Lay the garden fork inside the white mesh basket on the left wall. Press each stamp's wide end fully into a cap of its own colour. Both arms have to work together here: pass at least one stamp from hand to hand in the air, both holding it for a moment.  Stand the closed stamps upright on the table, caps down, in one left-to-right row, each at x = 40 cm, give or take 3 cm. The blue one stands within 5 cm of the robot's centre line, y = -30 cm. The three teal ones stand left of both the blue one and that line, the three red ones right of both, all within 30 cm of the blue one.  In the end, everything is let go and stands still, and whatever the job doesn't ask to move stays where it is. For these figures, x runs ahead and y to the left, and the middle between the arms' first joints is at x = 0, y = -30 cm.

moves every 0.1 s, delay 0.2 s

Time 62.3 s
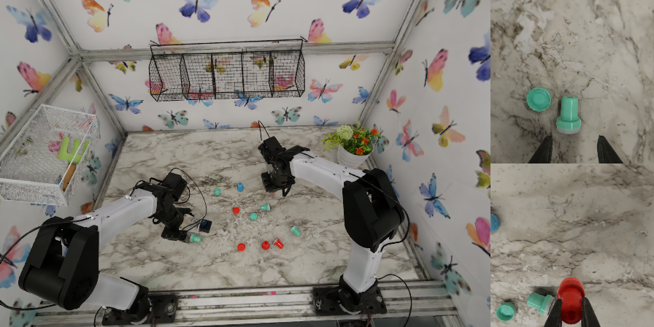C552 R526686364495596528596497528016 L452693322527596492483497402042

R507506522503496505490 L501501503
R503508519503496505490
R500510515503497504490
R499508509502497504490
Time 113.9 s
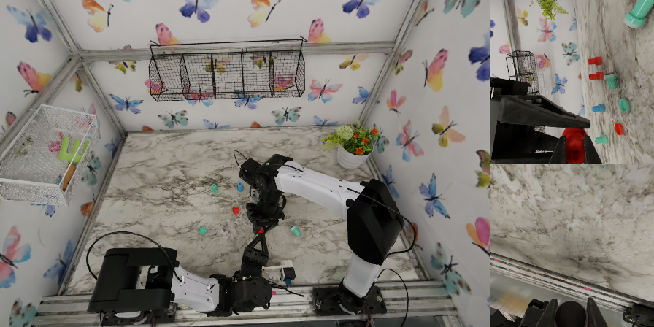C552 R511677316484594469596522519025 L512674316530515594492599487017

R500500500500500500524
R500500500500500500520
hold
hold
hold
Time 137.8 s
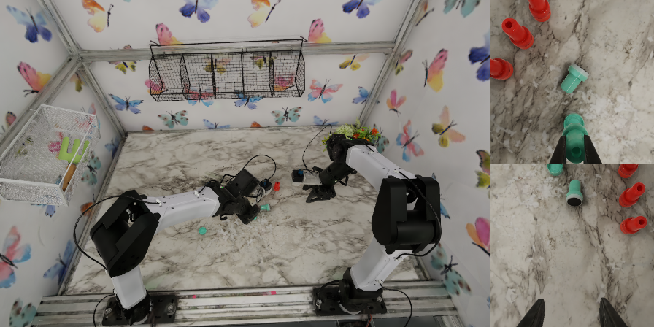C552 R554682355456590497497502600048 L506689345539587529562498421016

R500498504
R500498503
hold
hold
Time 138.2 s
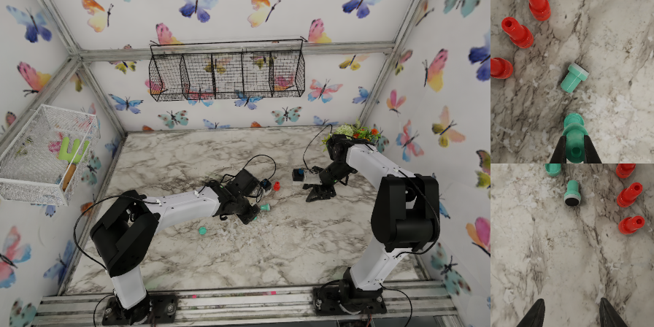C552 R554682356455589497497502600048 L505689345539587529562498421016

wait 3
L501504501
L501508502
L501511503
L502511503
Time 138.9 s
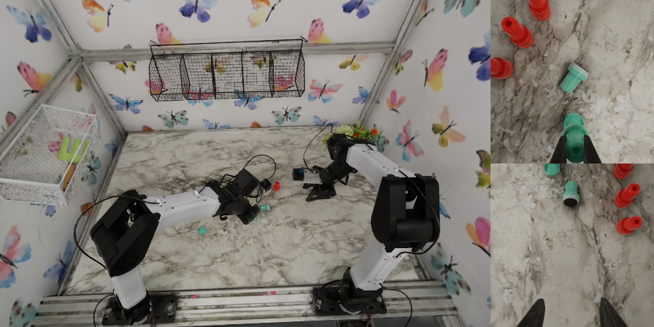C552 R554682357455589497497501600048 L505690345539588529562498421016

L501508502
L500506501
L499505500
L498506499
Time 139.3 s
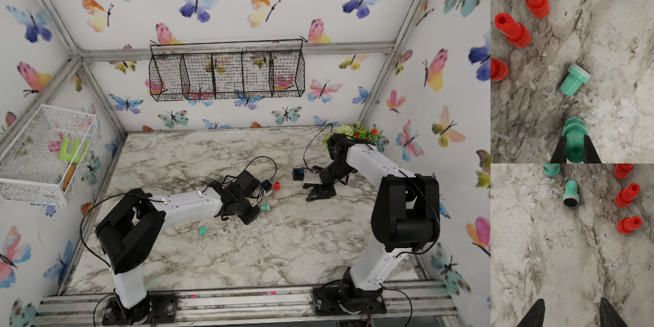C552 R554682357455589497497501600048 L506692346539588529562498421016

L498507499
L497508498
L497508498
L497508498
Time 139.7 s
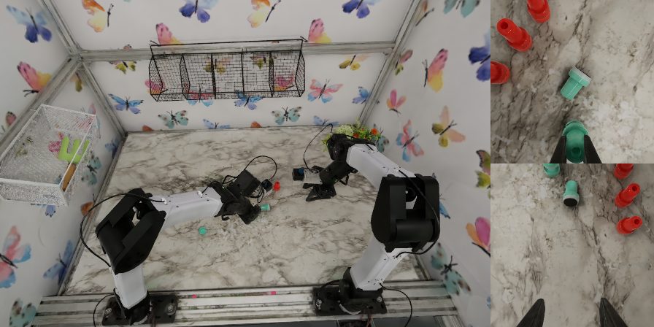C552 R554682357455589497497501600048 L507692346540587529562498421016

L496508498
L496508498
L497507498
L499504499
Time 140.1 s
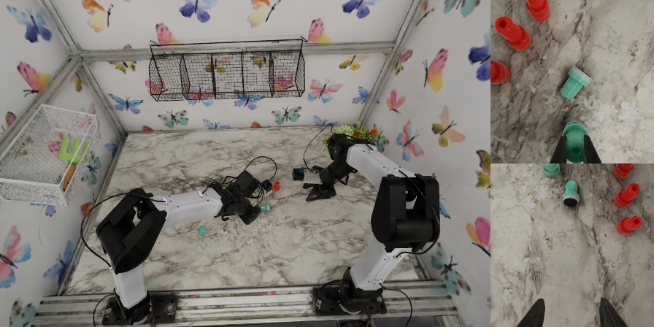C552 R554682357455589497497501600048 L506693346539587529562498421016

L500504500
L500506500
L500508500
L500509500
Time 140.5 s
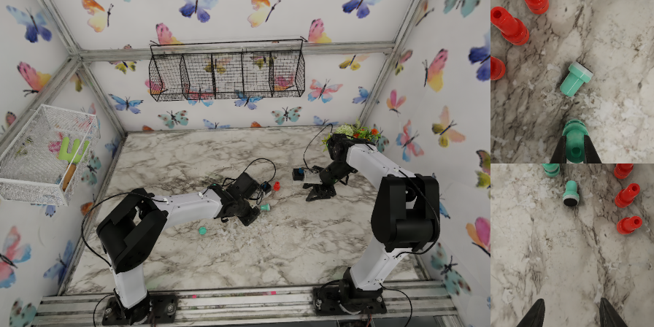C552 R554682357455589497497501600048 L506694346539587529562498421016

L499509500
L498510499
L499508498
L498507498
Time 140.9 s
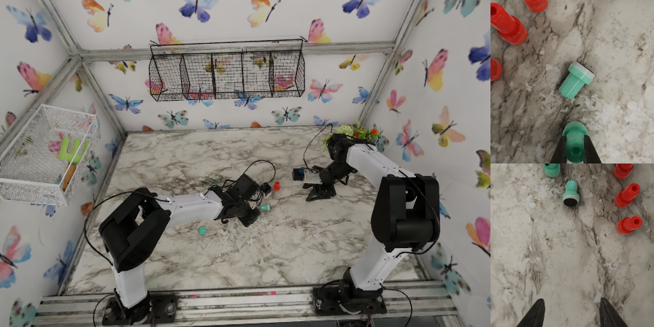C552 R554682357455589497497501600048 L506696346540587530562498421016

L497498497
L497489497
R492503500 L493477501
R484506499 L489465506
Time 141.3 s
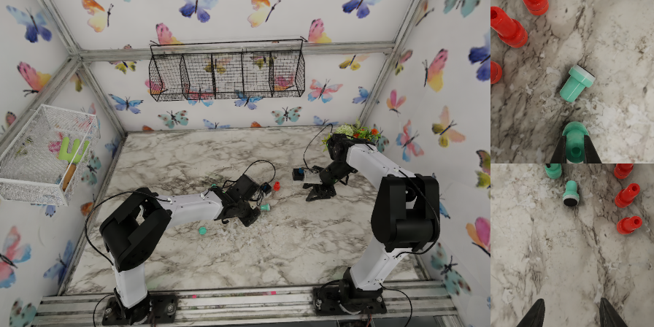C552 R554682357455589497497501600048 L507696346541586530562498421016

R474509499 L482463516500501501490
R466513497 L478464523502503499490
R465515496 L476473526502505499490
R467516497 L476482525501507500490
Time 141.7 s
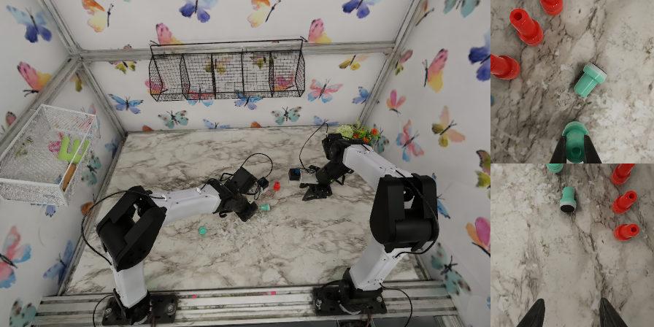C552 R549682357455589498497500600048 L503692350538588529564498423016

R469516498 L480486523501509500490
R470516499 L482491521501510500490
R473516499 L484496519500511500490
R475516499 L484501517499511501490
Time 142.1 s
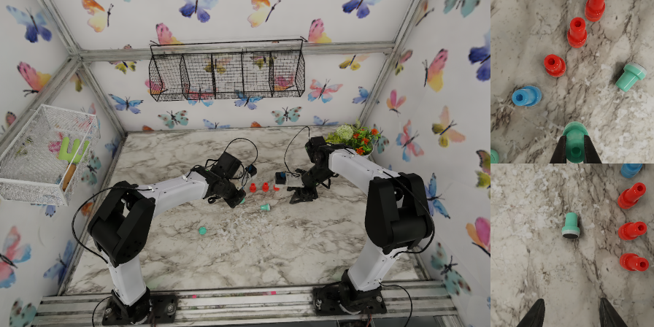C552 R539685356455589498496500600048 L493688360539587530563498422016

R477516498 L486500516499512500490
R478516498 L488498516499512500490
R480516498 L489498514500512500490
R482516498 L490498513500511500490
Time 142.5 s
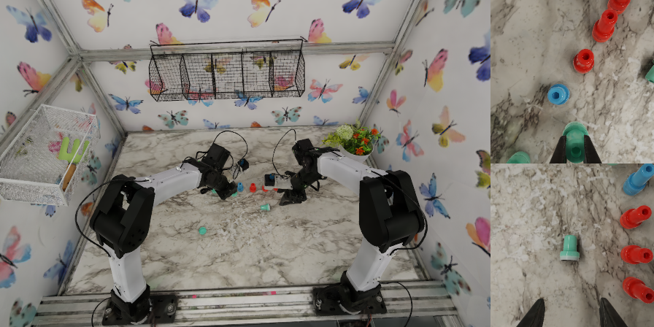C552 R531688356454589498496501600048 L486689367541587527558498418016

R485516498 L491501509499511500490
R487516497 L493503508499510499490
R491514497 L497501504499508499490
R492513497 L499503501499507499490
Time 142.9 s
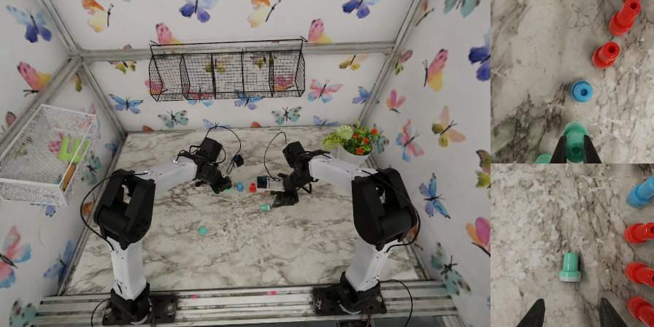C552 R525691355454589497497501600048 L482691372542587525552499415016

R493512497 L501502500499506499490
R493512497 L502502501499505499490
R495511496 L502502501500504499490
R497509496 L503502501500503499490
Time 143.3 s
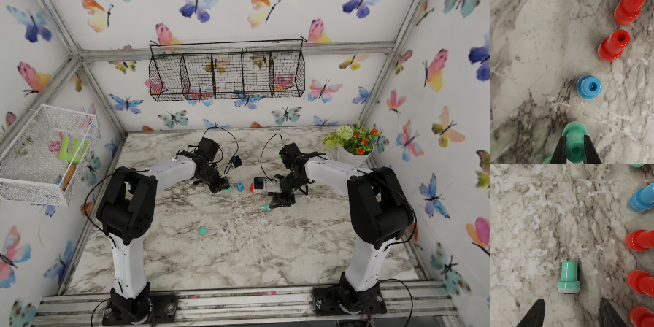C552 R523693355454589498498501600048 L480694373543587522548498412016

R499508496 L504501501501503499490
R499508495 L504503500500503498490
R499508495 L503505500
R499508495 L503504498
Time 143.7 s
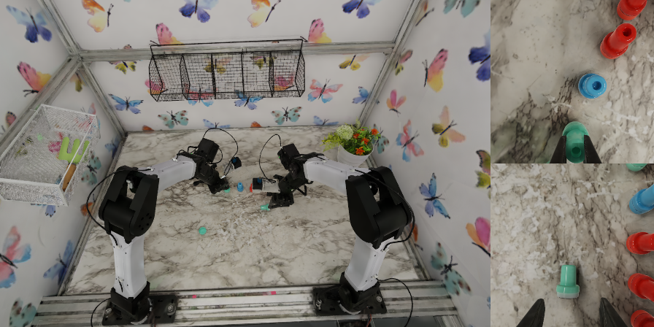C552 R522693356454589498498501600048 L480695374543588521548498412016

R499507496 L502503498
R499504498 L502501497
L502501496
L502501496
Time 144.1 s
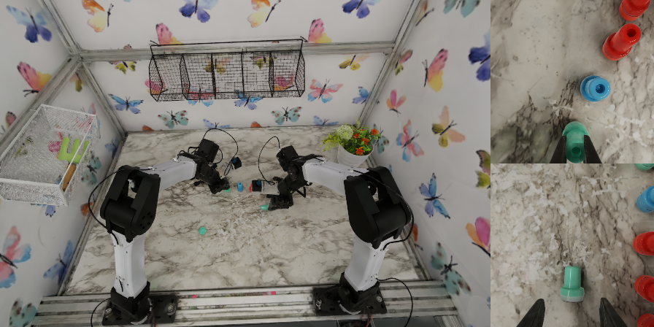C552 R522695354456590497498502600048 L480696374544587522547498412016

L502501496
L501501496
L501501497
L500501497
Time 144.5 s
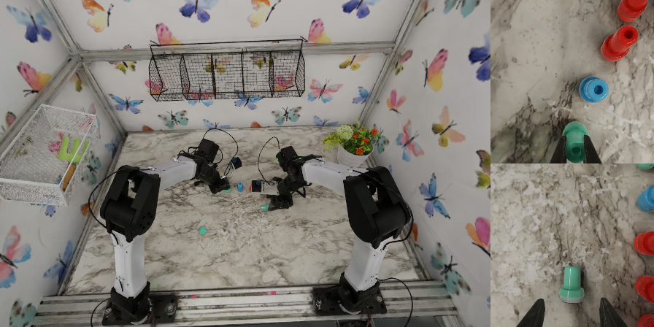C552 R522695354456590497498502600048 L480696374545587521546498411016

L500501498
L499501498
L499501498
hold
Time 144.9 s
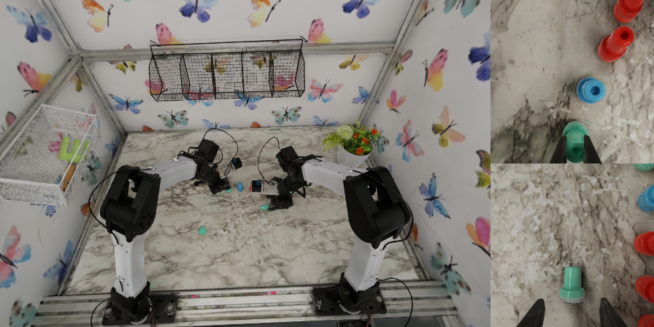C552 R522695354456590497498502600048 L481696374546587521545498411016

hold
hold
hold
hold
hold
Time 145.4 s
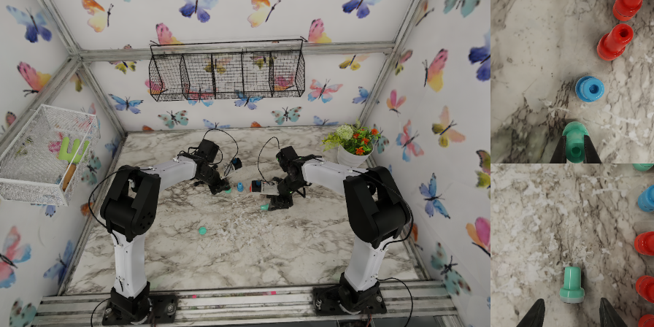C552 R522695354456590497498502600048 L481696374545587520545497411016

R501505500500501500500 L500500500500499501527
R501511500 L500500500500499501527
R501515501500502500500 L500491500500500501521
R500517503501503501500 L500482501
R500517505502503501500 L500468498501499499495
R499516506502502501500 L502455499502498497495
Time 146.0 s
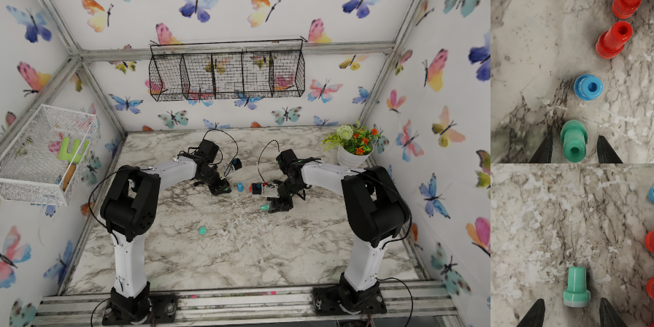C552 R523699353456590496498503600048 L480697373545587519545496411041

R499510507 L502448491499496492500
R499505507 L503442487497493486500
R499501506 L502446480493491482500
R500501505 L500455475490489480500
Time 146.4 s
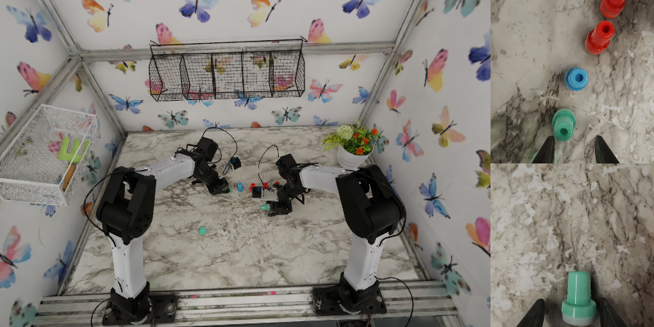C552 R523704353456590497500503600048 L480691370546588516546492412037

R500501504 L500466470487489479500
R501501503 L502470470486489478500
R501502503 L504470474487489477500
R501502502 L506467479489488476500
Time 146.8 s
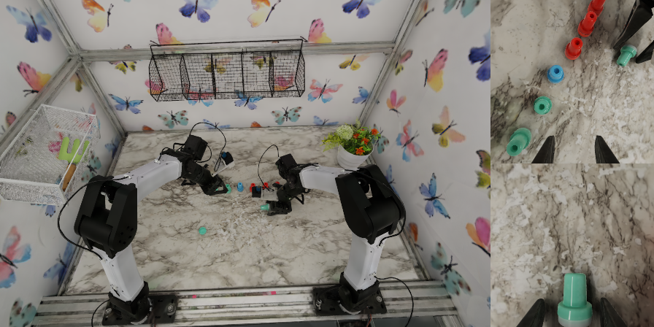C552 R522704354456590498500502600048 L478681362558581512552474419037

R501502502500501500460 L507466482491488476500
R501501502500501500460 L507466484491489476500
R501500502500501500473 L507466487491489475500
R501500501500501500476 L506467489491489475500
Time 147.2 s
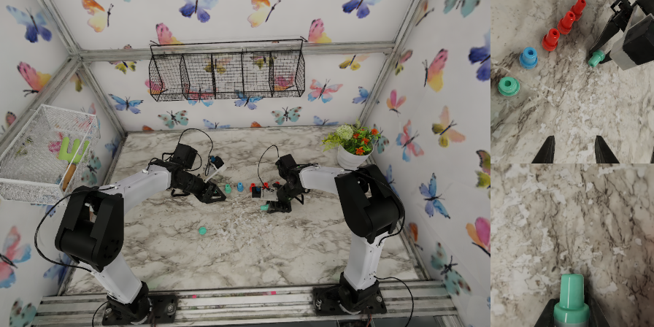C552 R522704354456590498500502600026 L478678352571570508555452431037

R500492501500500500476 L509471491491489475500
R500483501501500500476 L512472494492489476500
R496472501502501502490 L516475500495491479500
R491460501504502505490 L517476506497493482500
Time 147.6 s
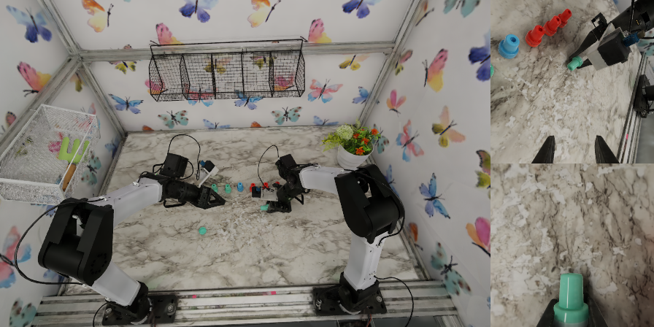C552 R522704354456590498500502600025 L478676346583556509551433447037

R481453502508503510490 L515476509502496486500
R472451502510504515490 L511477509504498490500
R466458499511504518490 L508480506505499493500
R465467496510505520490 L506483504505500495500
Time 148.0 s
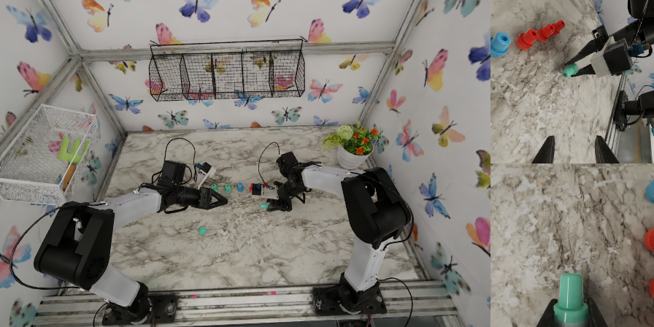C552 R521698353453588501503500600025 L481674346588545513546422457037

R465470497511506521490 L505486503504501496500
R464468502512506522490 L505486502505501497500
R464464506514506523490 L504488502504501498500
R464462508515506524490 L503489502504501498500
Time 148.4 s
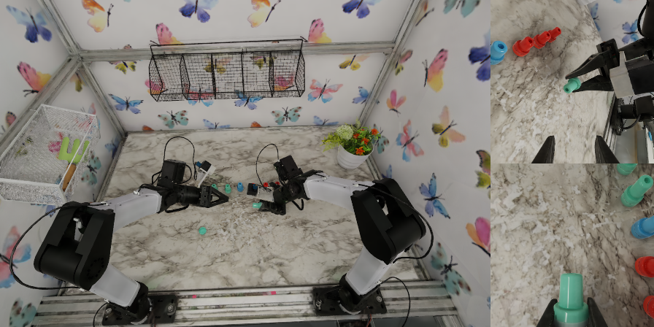C552 R513693349442581509509495599025 L481673347590542514544421457037

R466463507516506525490 L501491502503500499500
R467462507516506525490 L501494502
R469461508517506525490 L500497502
R471459510517506524490 L500498502
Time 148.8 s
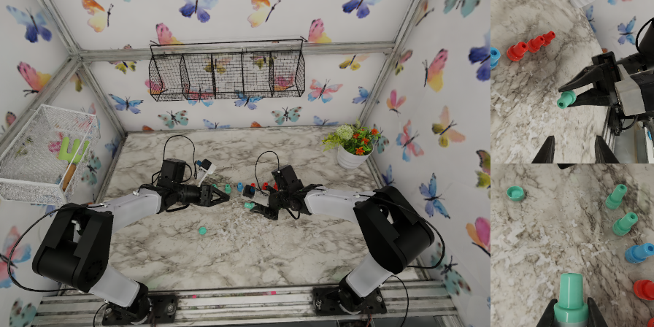C552 R505691347430569519517490598025 L482670347590540515542422454037

R477459512516505520490
R481460513516506519490
R484463512515506517490
R485468509514505517490
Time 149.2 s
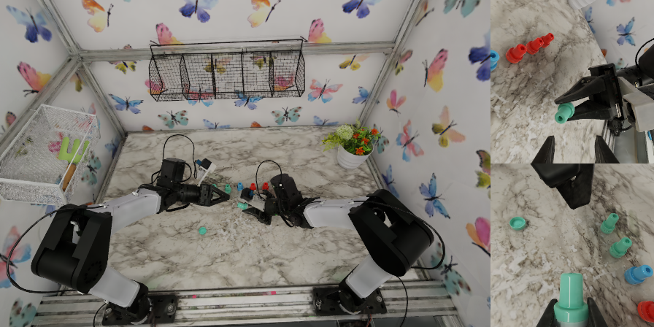C552 R499688347421555527523486596025 L482669347590540515542422454037

R488471509512504514490
R488473509511504512490
R488476507509503510490
R488478505508503509490
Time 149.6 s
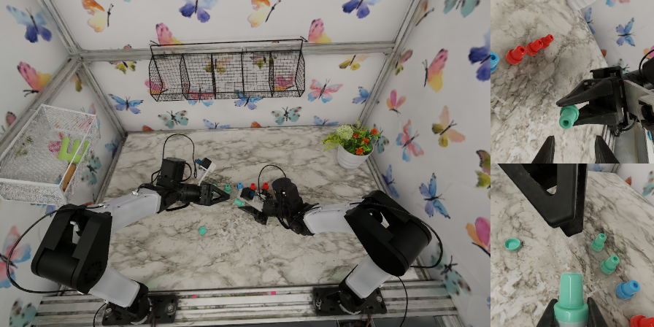C552 R496684348417544534529483594025 L482669348591540515542422453037

R492482505507502507490
R495484505506502505490
R496486505505502504490
R496487504505501504490
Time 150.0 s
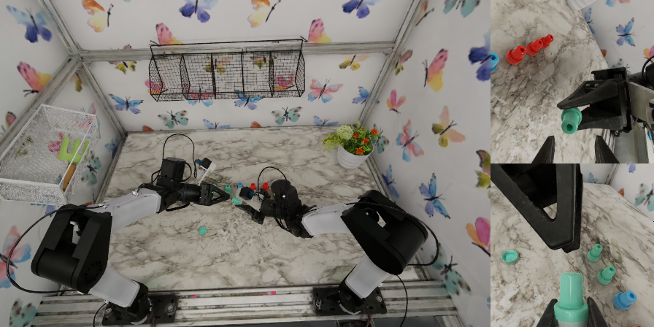C552 R493682348415539536531482593025 L482669348591540515542422453037

R496487504505501504490
R496487503505501503490
R497489502504501503490
R498492502503500502490
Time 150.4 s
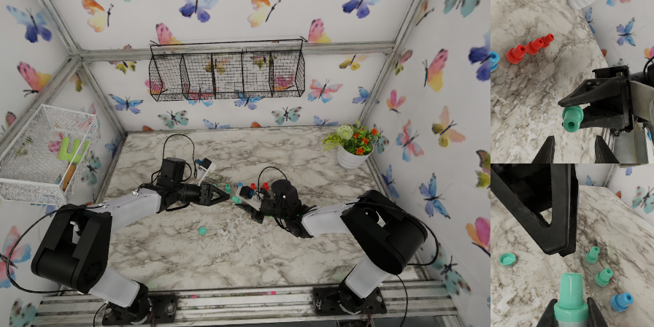C552 R493681349415537538533481593025 L482669347590540515542422454037

R499494502
R500496501
R500498501
hold
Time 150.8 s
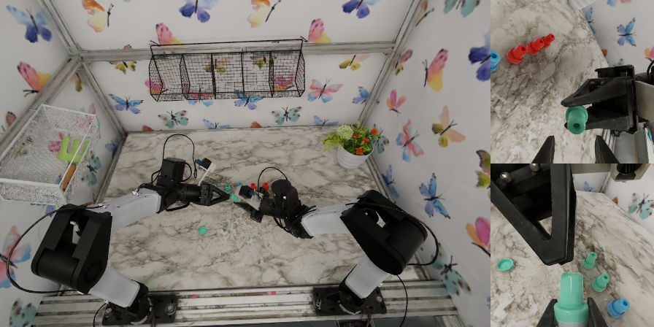C552 R492679349414534539533479592025 L482669348590540515543422454037

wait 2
L506501501500501499500
L511502502500501498500
L516504503
L518507505499500498500
L513507506
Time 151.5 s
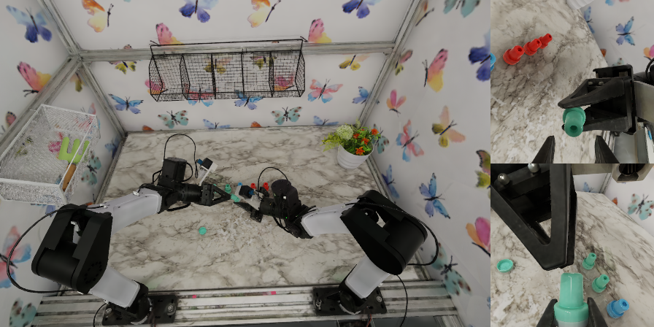C552 R492679349414534539533479592025 L484669347591540514541422453037

L507505506
L503503506
L503502505
L502503504
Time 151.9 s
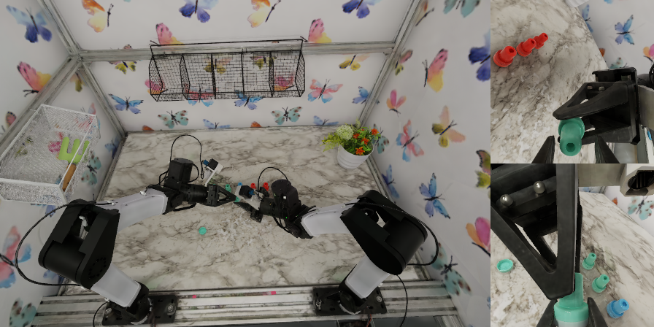C552 R492679349414534539533479592025 L488670348591539514540422453037

L503504504
L502504503
L502503501
L502501501500500499463
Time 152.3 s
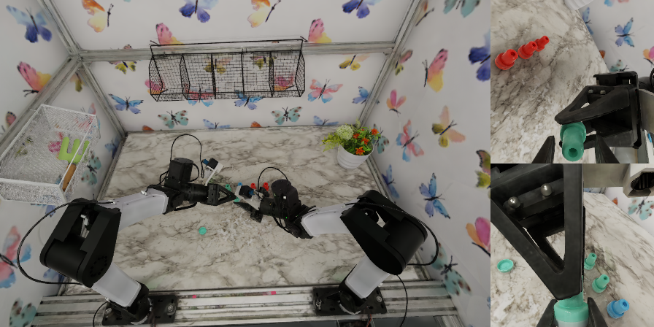C552 R492679349414534539533479592025 L488671349591539514541422453037

L502501500500500499463
L501501500499500499484
L501501499499501499484
R500499500500500500524 L501501498499501499484
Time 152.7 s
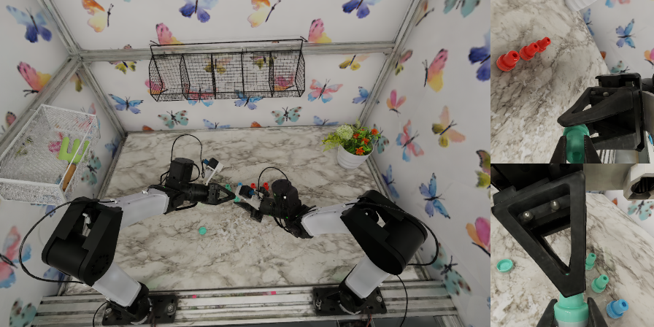C552 R492679349414534539533478592025 L488671349591538515541422453016

R500499500500500500524
R500499500500500500521
L500500498
L499501498
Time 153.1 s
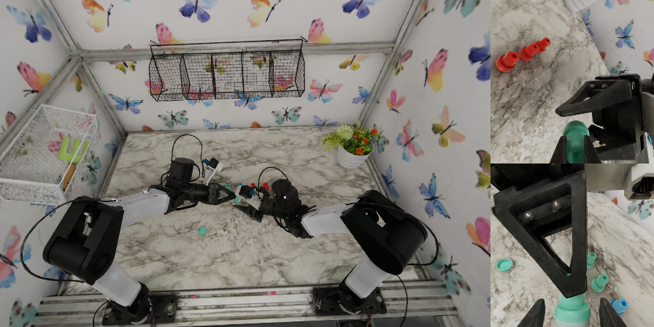C552 R492679349414534539533479592047 L488671349591538515540421454016

L499501498
R508498496 L491498499500500504490
R517497493 L482496499501500507490
R531497490499501500500 L475501493503500513490
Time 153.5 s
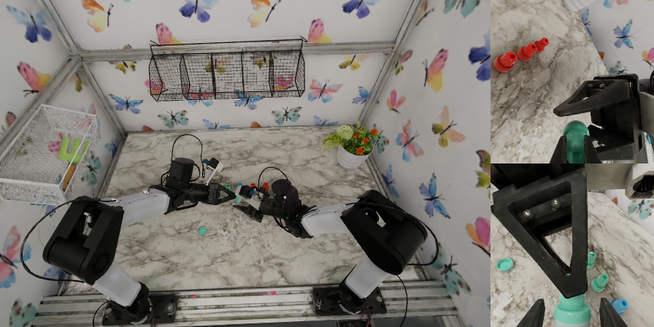C552 R492679349414534539533479592048 L489671349592538514540421454016

R542503489497502498500 L470504490505499517490
R536508491495502497500 L475505488506499516490
R536510492493502496500 L475511486506499519490
R538513494491503495500 L473518485505498522490
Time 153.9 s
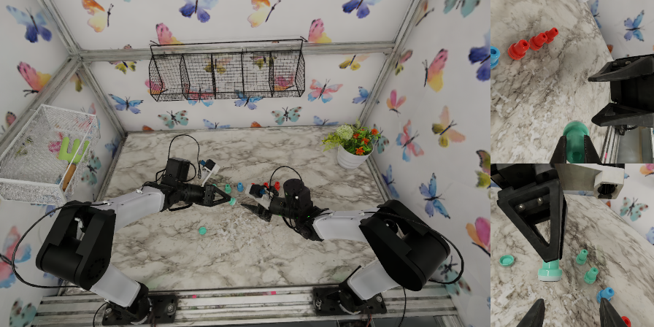C552 R501674348414531541536478591048 L483672347588546514547425453016

R534515494491503495500 L475516488504498519490
R535516495490503494500 L474519485504498521490
R537518494488504493500 L472523482504498524490
R530518493489503494500 L476519484503498520490
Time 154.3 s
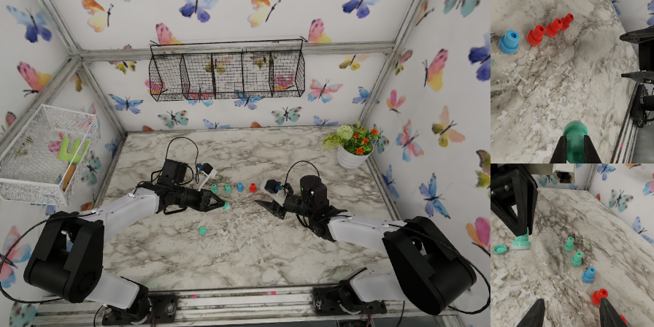C552 R512672350417534545540480589048 L478674344580558517558435451016

R531515494489504494500 L476518484504498522490
R532515495487504494500 L475519484505498524490
R538512498486505494500 L472521482505498527490
R539507500487506494500 L470521483505498529490
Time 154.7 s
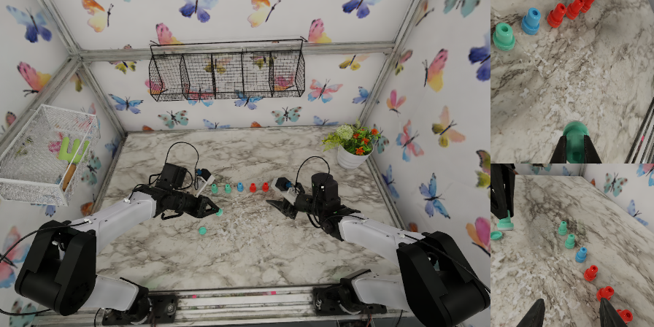C552 R521673350421540547544483588048 L474678341570569519567445450016

R535507497487505494500 L470520486505497529490
R532510494486505494500 L469520486505497530490
R530510494486505495500 L469519487505496530490
R529510494486506495500 L469517489506496531490
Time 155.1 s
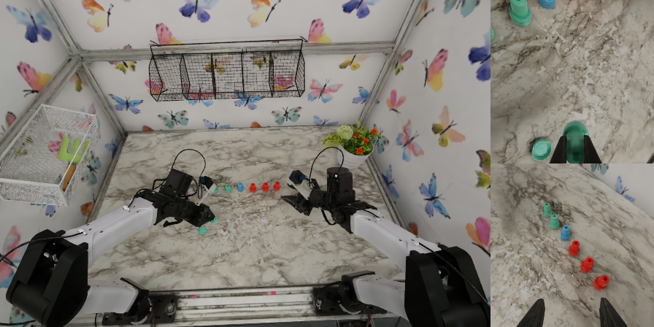C552 R535673353429550550552489585048 L469684336550583523579467448016

R527509494486506495500 L470514492505496527490
R526508494486506495500 L471512493504495523490
R524508495486507495500 L474509495503495516490
R522510495487507495500 L478506496501495511490
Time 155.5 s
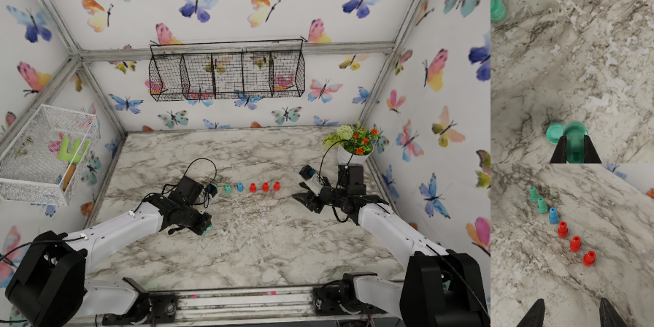C552 R544673354436558550558494581048 L466688332530592526583488446016

R516513495488505495500 L483504496500496508490
R515514495489505496500 L486501497500497506490
R514513496489505496500 L488501496500497506490
R514511497490505496500 L488501496500497505490
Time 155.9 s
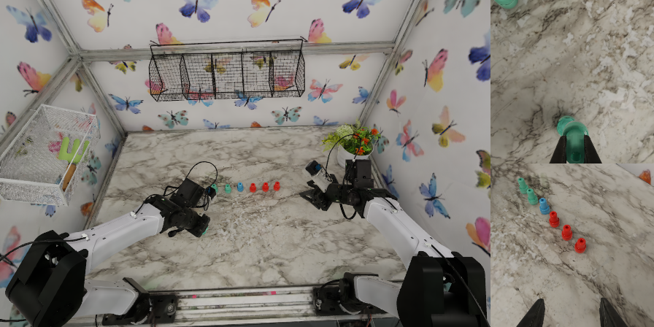C552 R550672354441564549563497578048 L463690332523593528585495447016

R511510498492504497500 L490500497500498504490
R511511497493503497500 L493500497
R511511497493503498500 L496500498
R512510498494502498500 L498501499
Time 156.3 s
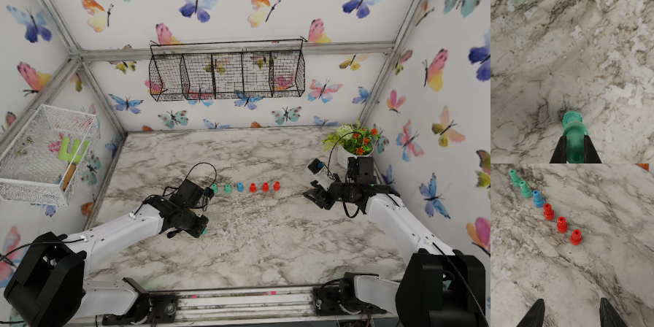C552 R553673354445568548565499576048 L461690331519594528586498449016

R509509499495501498500
R506509498495501499500
R503509497495500499500
R503508497496501499500
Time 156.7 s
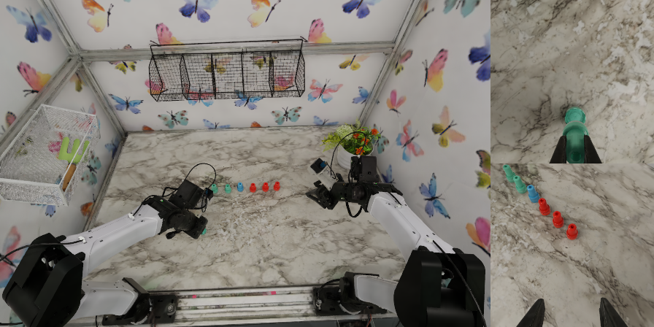C552 R556673354446569548567500574048 L460690331518594528586499449016

R503508498496501499500
R503508498496501499500
R502507498496501500500
R502505499
